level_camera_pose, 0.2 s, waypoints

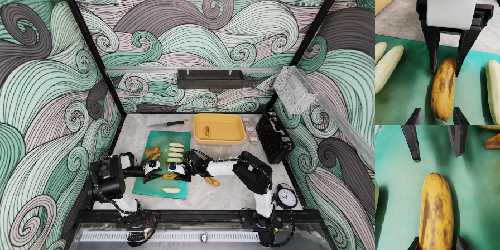R -65 864 351, -75 67 0, 1 1 100, 34. L -151 828 352, 88 46 14, 16 -1 -99, 30. Camera 892, 0 76 65, 100 0 0
R484716338425567500501501600034 L462707338588546514516499401030

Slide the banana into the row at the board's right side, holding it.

R484716338425567500501501600029 L462707338587547513516499401031
